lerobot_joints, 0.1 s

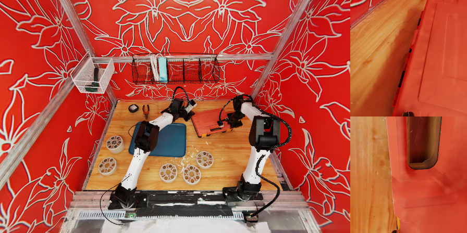R joints -6 116 91 -57 -2 -106, 410 -349 61, 14 2 -99, 98 17 14, 29. L joints -31 147 119 -7 29 19, 528 -106 71, 36 -79 -49, -91 -41 0, 2. Camera -143 45 865, 64 -2 -77, -5 -100 -2
{"right_j1.pos": -6.5, "right_j2.pos": 115.8, "right_j3.pos": 90.6, "right_j4.pos": -57.4, "right_j5.pos": -1.6, "right_j6.pos": -106.5, "right_grip.pos": 32, "left_j1.pos": -31.1, "left_j2.pos": 147.0, "left_j3.pos": 119.1, "left_j4.pos": -7.4, "left_j5.pos": 29.5, "left_j6.pos": 19.4, "left_grip.pos": 2}

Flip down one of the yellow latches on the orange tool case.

{"right_j1.pos": -5.9, "right_j2.pos": 116.7, "right_j3.pos": 92.0, "right_j4.pos": -56.9, "right_j5.pos": -1.8, "right_j6.pos": -105.0, "right_grip.pos": 31, "left_j1.pos": -31.1, "left_j2.pos": 147.8, "left_j3.pos": 117.4, "left_j4.pos": -9.4, "left_j5.pos": 28.5, "left_j6.pos": 19.0, "left_grip.pos": 2}
